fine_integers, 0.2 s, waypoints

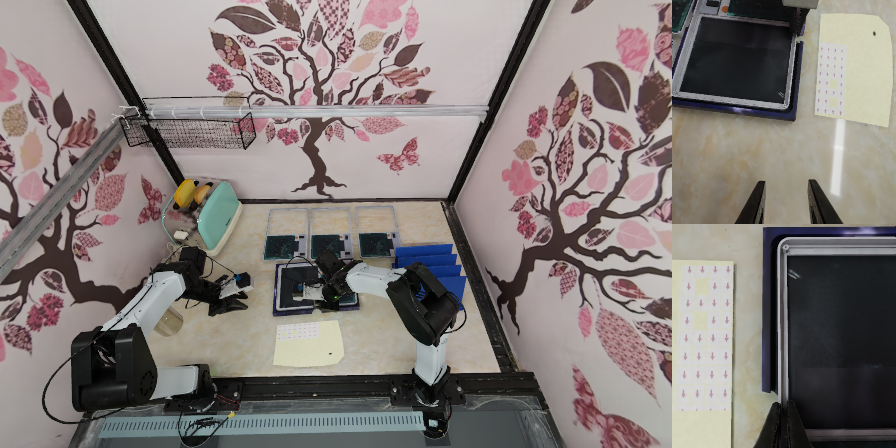R 245 4 32, -3 50 -87, 100 6 0, 5. L 226 219 112, 9 -60 -80, -98 -18 2, 29. Camera -127 -62 892, 64 0 -77, -2 -100 -1
24488,406,3243,-18583,-19798,-4960,493,22601,21868,11195,20270,-16825,6662,2912

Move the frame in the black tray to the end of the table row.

24798,715,5706,-18555,-19826,-5146,0,22591,21873,11198,20258,-16845,6667,2818
